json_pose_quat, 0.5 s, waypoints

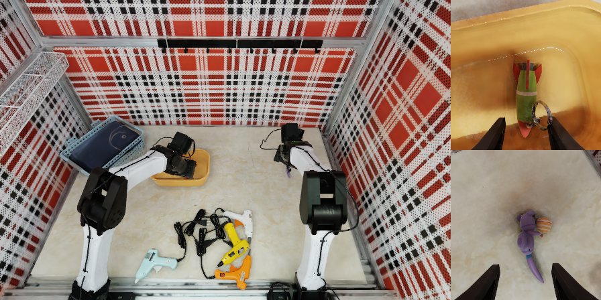R 507 -342 77, 48 -24 -84, -45 -89 0, 56. L 471 84 45, 40 -12 -91, -23 -97 3, 45. Camera -116 -71 894, 64 -1 -77, 0 -100 1
{"right": {"position": [0.507, -0.342, 0.077], "rotation": [0.063, 0.934, -0.223, 0.272], "gripper": 0.056}, "left": {"position": [0.471, 0.084, 0.045], "rotation": [0.040, 0.970, -0.110, 0.212], "gripper": 0.045}}

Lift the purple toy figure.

{"right": {"position": [0.525, -0.350, 0.028], "rotation": [0.065, 0.935, -0.221, 0.268]}, "left": {"position": [0.467, 0.085, 0.087]}}
